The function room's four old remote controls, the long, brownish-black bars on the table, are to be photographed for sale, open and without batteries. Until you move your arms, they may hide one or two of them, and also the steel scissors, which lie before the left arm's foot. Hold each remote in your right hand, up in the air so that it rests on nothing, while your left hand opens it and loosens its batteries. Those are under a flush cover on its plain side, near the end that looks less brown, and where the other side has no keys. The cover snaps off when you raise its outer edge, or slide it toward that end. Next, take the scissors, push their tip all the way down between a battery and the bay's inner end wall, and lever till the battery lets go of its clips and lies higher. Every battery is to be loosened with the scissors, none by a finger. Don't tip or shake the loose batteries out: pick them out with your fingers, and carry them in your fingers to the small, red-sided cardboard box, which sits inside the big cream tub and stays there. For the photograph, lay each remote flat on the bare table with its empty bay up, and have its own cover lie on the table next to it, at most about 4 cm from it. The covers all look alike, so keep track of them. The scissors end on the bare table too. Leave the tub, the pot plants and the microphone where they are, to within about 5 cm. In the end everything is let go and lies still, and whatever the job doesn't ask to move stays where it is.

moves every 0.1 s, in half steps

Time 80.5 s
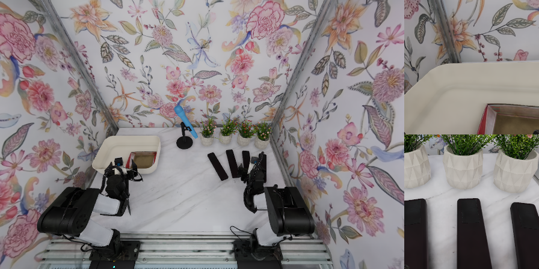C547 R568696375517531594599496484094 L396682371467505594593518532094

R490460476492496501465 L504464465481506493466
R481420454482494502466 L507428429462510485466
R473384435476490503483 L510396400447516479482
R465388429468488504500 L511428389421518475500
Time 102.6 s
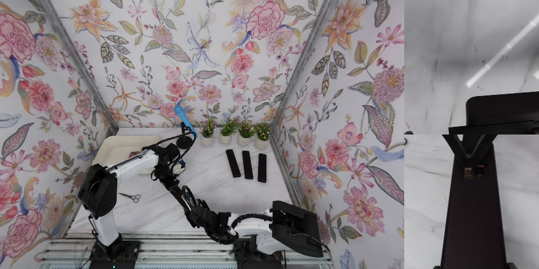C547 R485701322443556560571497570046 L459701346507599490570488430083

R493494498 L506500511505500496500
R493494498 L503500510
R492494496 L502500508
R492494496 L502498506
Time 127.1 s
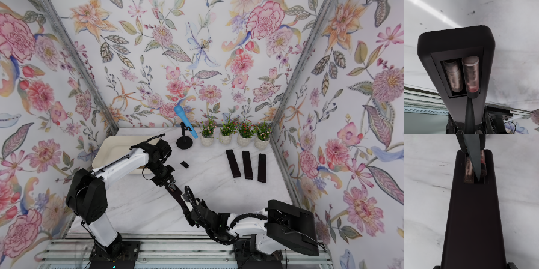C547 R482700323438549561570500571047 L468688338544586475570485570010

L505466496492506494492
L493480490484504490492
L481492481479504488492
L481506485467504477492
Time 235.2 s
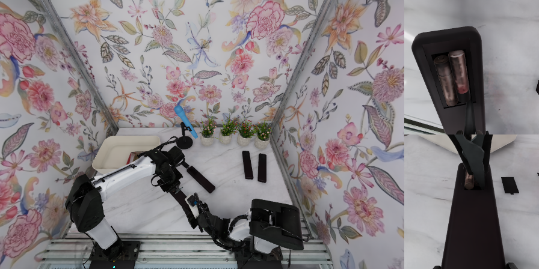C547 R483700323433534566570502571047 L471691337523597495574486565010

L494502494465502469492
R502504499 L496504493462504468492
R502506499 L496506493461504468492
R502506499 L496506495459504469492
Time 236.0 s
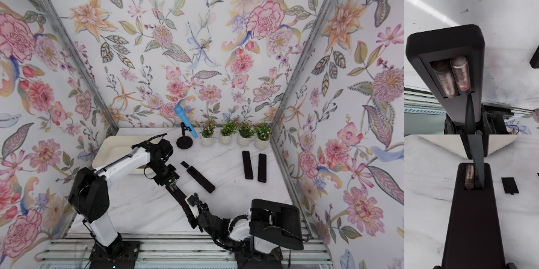C547 R483700323433534566570502571047 L469688338544586474572484568010

L499474492489500497492
L498474492489500499492
L488476481489498499492
L476480470489498499492
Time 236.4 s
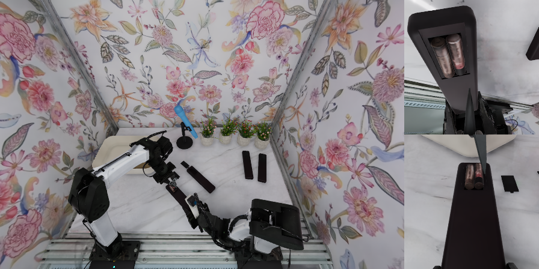C547 R483700323433535566570502571047 L469684338544586474572483567010

L476488472489498499492
L483490474491498499492
L492496482491500499492
L495502483492500501492
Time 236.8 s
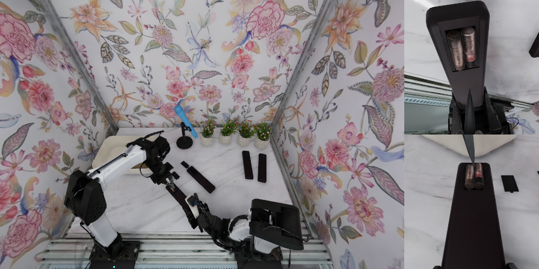C547 R483700323433535566570502571047 L467682337545585473572484568010

L495502483492500501492
L495502485492500501492
L496500487491500499492
L498498492
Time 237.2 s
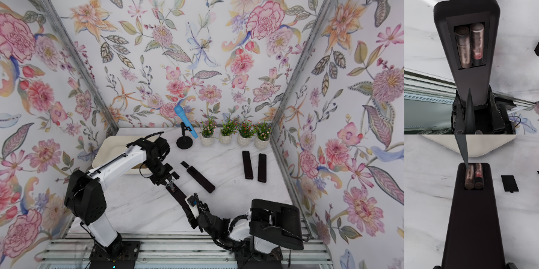C547 R483700323433535566570502571047 L467682335544585471572486568010

L499500496
hold
hold
hold
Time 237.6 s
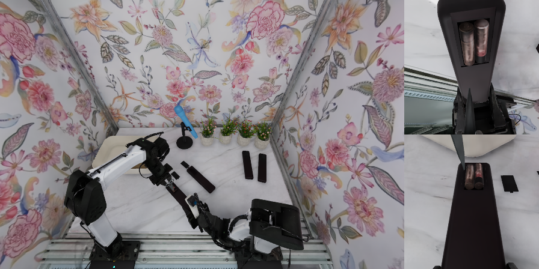C547 R483700323433535566571502571047 L467682335545584470572486568010

hold
L470492491506498506492
L441484479511496513492
L389492495535492543492
L353504520558490570492
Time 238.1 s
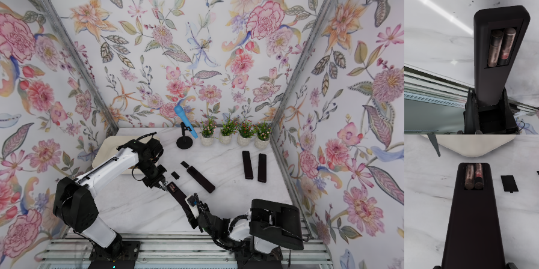C547 R483700323433535566571502571047 L460681332542587474571487569010

L331520543571488591492
L321532559578482599492
L323544571582478598492
L329548576585478595492
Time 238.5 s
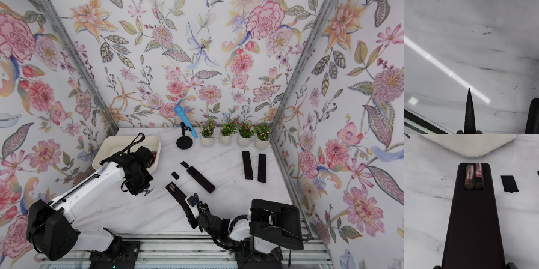C547 R483700323433535566571502571047 L432688333497600509572496569010

L344558577582480585492
L358562581584482578492
L369568577579482571492
L375568576578484567492
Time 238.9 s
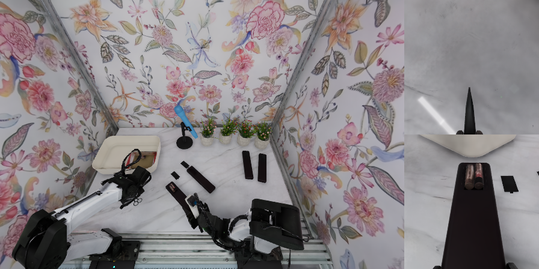C547 R483700323433535566571502571047 L410706335460586532568504573010

L397556571568490556492
L418546564559492548492
L453520563548496533492
L477504560540498521492
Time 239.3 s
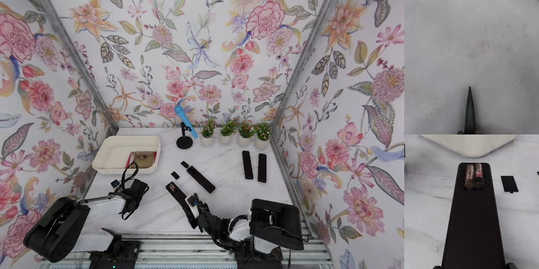C547 R483700323433535566571502571047 L398718337443570543565507576009

L494496546528500510492
L500494532519500507492
L498492520512498505492
L498492513508498506492
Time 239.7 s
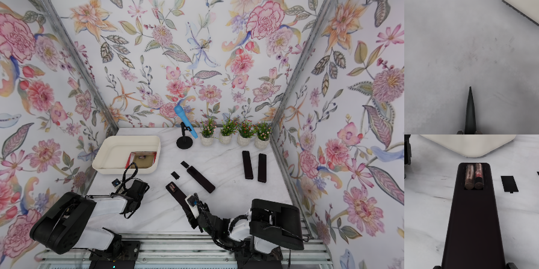C547 R483700323433535566571502571047 L397718341442565549565502576009

L497494509508498506492
L497494509508498506492
L496494508506498505492
L495494504504498505492
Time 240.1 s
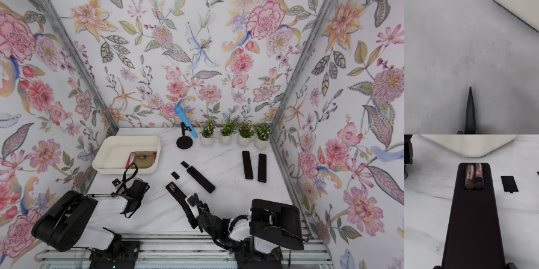C547 R483700323433535566571502571047 L397718342441563550565500576009

L496496501
L496496501
L497496499
hold
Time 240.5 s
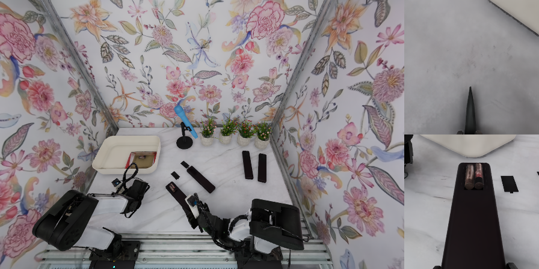C547 R483700323433535566571502571047 L397718342440562550564501577009

hold
hold
L498502494496500501540
L497504490494500502540
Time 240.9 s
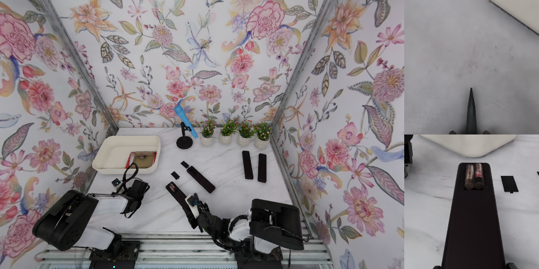C547 R483700323433535566571502571047 L396718342439562550564502577034

L501468491494502500538
L506432494493506498512
L540406500482526495506
L572404502469544495500
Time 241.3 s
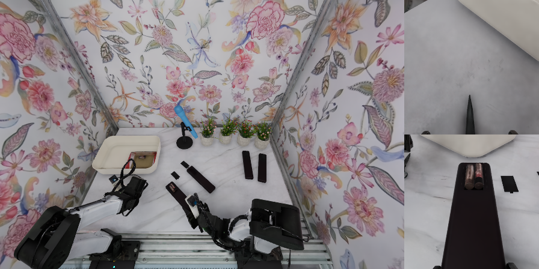C547 R483700323433535566571502571047 L399706343442562553568501573058

L598424490448564496500
L604440477436572497500
L609452472430578499500
L615456472430582497500
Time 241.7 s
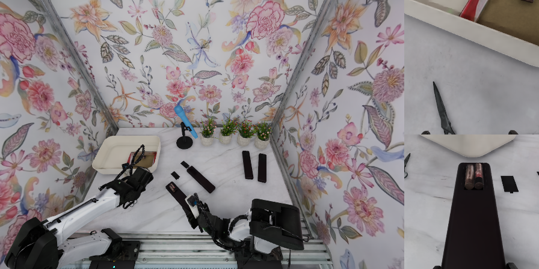C547 R483700323433535566571502571047 L416693344461574554589515544058

L621472472428588498500
L625484471428590498500
L629498471428592498500
L629504471429592495500
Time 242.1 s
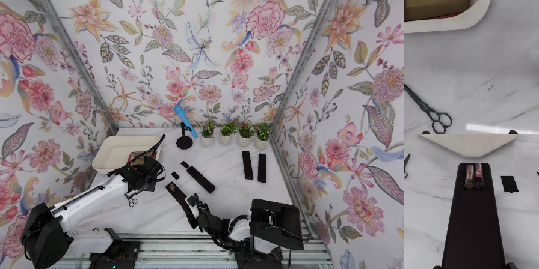C547 R483700323433535566571502571047 L434689344480590540597523496058

L632508473431592493500
L631508471432594490500
L633506470431594488500
L633504468429594489500
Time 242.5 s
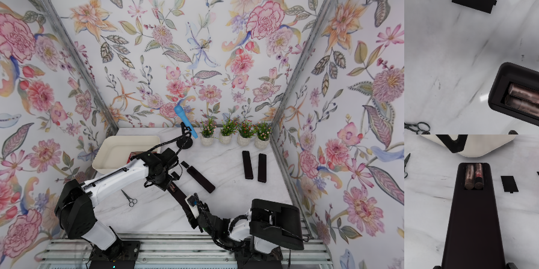C547 R483700323433535566571502571047 L454691344492598516585515449058

L592500466448566489500
L550498465465540490500
L513492462477520493500
L509488476485510492500
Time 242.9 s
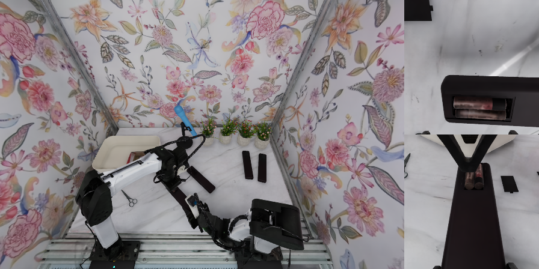C547 R483700323433535566571502571047 L461692342494600502571506430058

L512488484489504491500
L515488489493502490500
L513490494495500491500
L509494495496500495500
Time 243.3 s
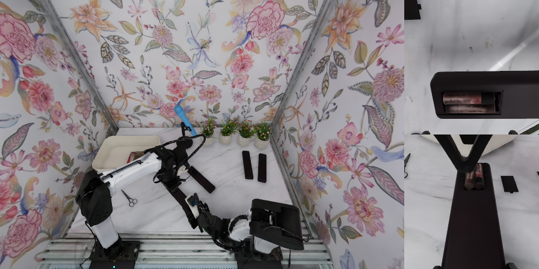C547 R483700323433535566571502571047 L463691340497600498570501428058

L504496499
hold
hold
hold
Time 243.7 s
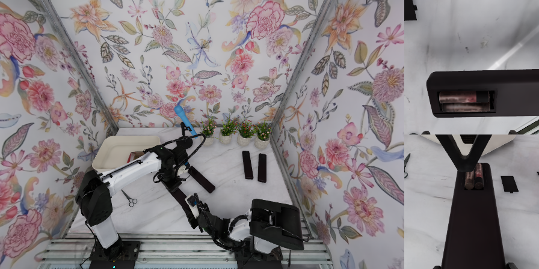C547 R483700323433535566571502571047 L463691340498600498570500428058

hold
L501516508500498500500
L500530515499496498500
L502540514
L501546510
L501546502
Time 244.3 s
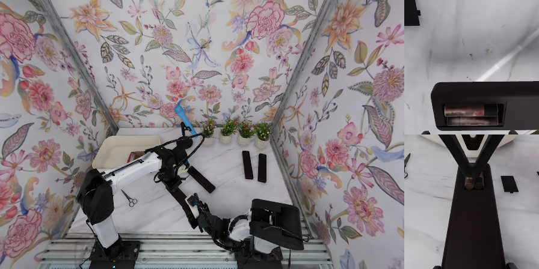C547 R483700323433535566571502571047 L463694342499600498571499430058

L503542501
L503532501
L502524499
L499520498
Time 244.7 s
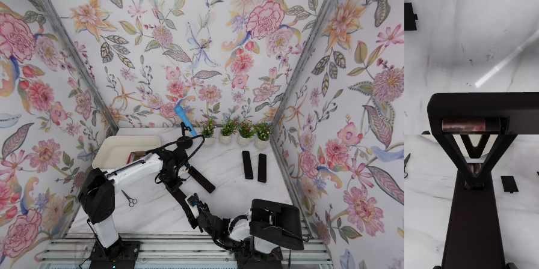C547 R483700323433535566571502571047 L464696342499600498571499430058

L499518496
L497518497
L496518495
L497516497
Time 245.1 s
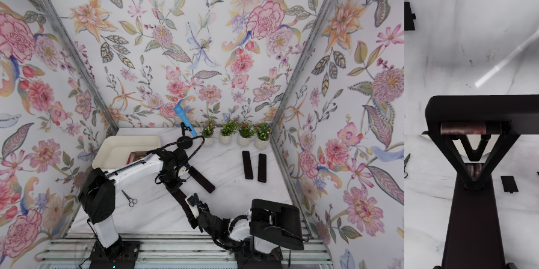C547 R483700323433535566571502571047 L463698342499600498571499430058

L499510498
L500504500
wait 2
L500502500500500500495
L500502500500500500495
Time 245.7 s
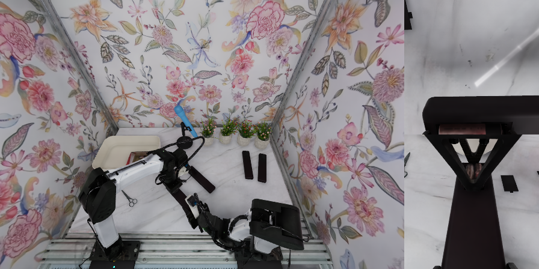C547 R483700323433535566571502571047 L464699342499600497571498430056

L500502500501500502490
L498502501501500502490
L498500501501500502490
L498498501503500501490
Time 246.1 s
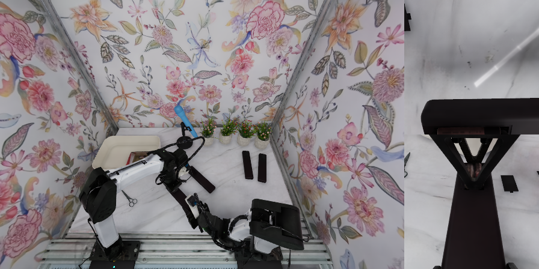C547 R483700323433535566571502571047 L464699342499600497571498430045

L497498499501500502490
L497498499501500502495
L497498499501500502495
L497484499501500502495
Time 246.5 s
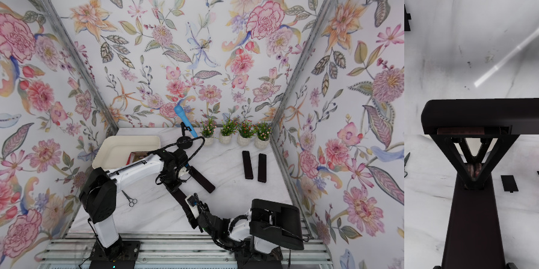C547 R483700323433535566571502571047 L464699342499600497571498430044

L497470499501500502505
L496438501
L495410504502498499500
R503506501 L462418537508484498500
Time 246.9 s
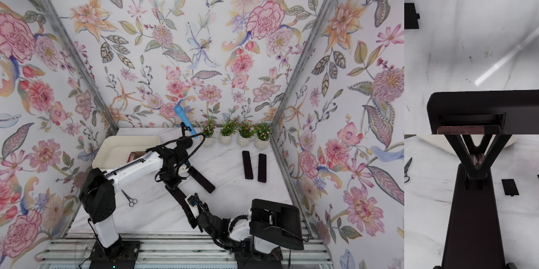C547 R483699323432533566570503571047 L464692343499600498571499430044

R504508501 L423440567511470496500
R504508501 L388464590515458495500
R504508499 L382468605523456493500
R502508499 L392470608529458491500
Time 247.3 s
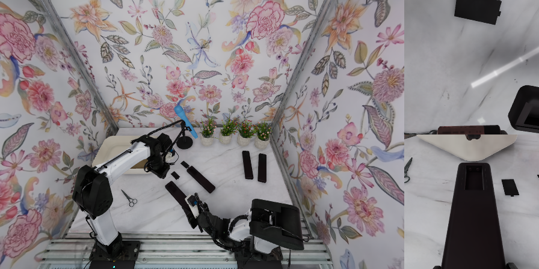C547 R483699323432533566570503571047 L446690356499600501586501449044

R504508501 L397474613530460490500
R503508501 L399476616530460490500
R502506499 L398478623532458490500
R524510530498500494490 L399482631532458490500
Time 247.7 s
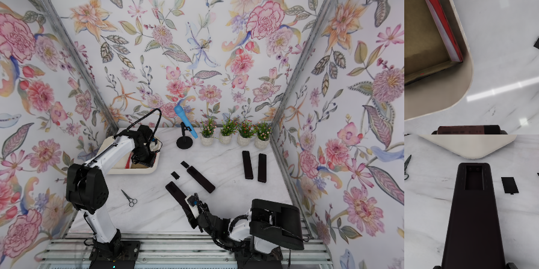C547 R483700323433534566570502571047 L427690372501599512596503472044

R547514563498500494490 L400488633531458492500
R565522584498500492490 L401496630529456491500
R567532577498494492490 L404504627529456491500
R536546539499484496490 L429540600525466492500
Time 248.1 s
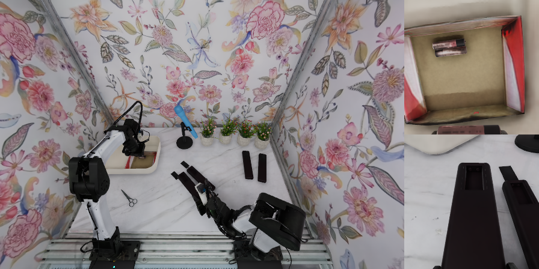C547 R494702337440538571577501564047 L411692387499598520600503492044

R511560513501480497490 L455572575523476493500
R493564490502480499490 L484594549517486495500
R486542488506484506490 L497604537515492495500
R486510496510490512490 L501580535516496497500
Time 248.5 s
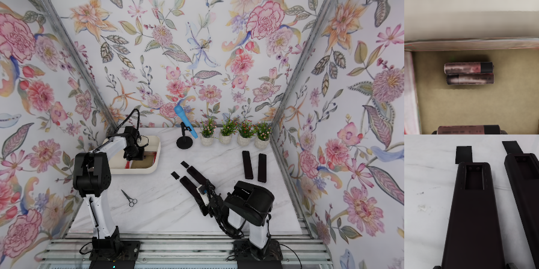C547 R496715340438541567573500568047 L405711391498598522600502502044

R492512494507490508490 L501552537518496496500
R495508491504492505490 L503516541518498498500
R498504492501494504490 L503496537518498496500
R499502492501494502490 L503490528514498498500
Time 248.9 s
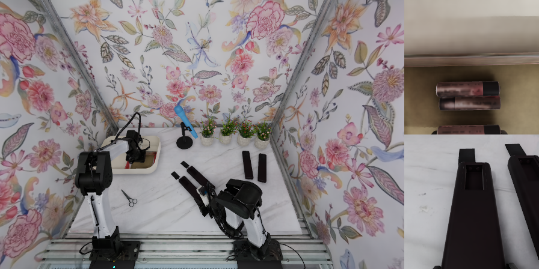C547 R496716340436539567573500569047 L405716394498597526600502502044

R499502492 L502492520510498497500
R501502491 L503492516508498498500
R502504493 L503492516507498496500
R504504492 L502492514505498496500
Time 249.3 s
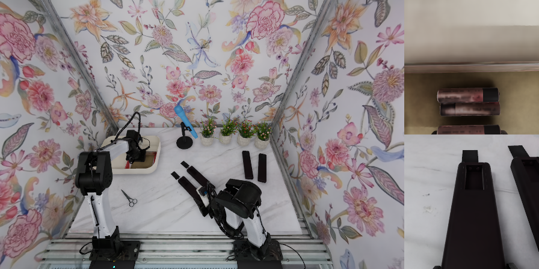C547 R495716339435538566571501570047 L405716395498596528600501502044

R503504495 L503494510
L502494508
L502496506
L500494506
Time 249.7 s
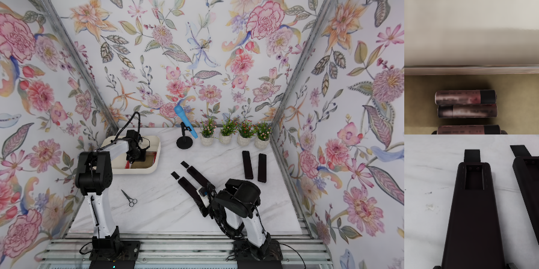C547 R495716339434538565571501571047 L406716395499596528600500503044

L500496506
L499496504
L499498503
hold
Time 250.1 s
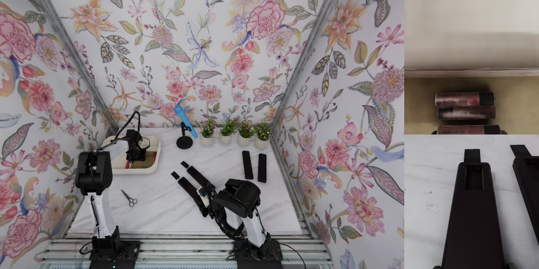C547 R495716339434538565571501571047 L406715396499596529600500503044

hold
R503502501500500500514 L498500501500500500517
R503502501499500498514 L498500501500500500517
R500468500500500500513 L498456501500500500511
